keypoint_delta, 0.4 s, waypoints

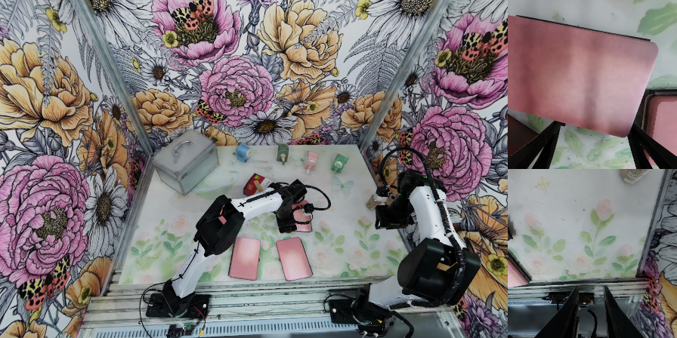R 470 731 359, 0 100 -1, 100 0 -2, 33. L 151 855 439, 23 97 10, 16 6 -99, 86. Camera 885, 2 76 64, 100 -2 0

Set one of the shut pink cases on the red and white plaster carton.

R500500500504500500495500501 L476407518524498566449495502
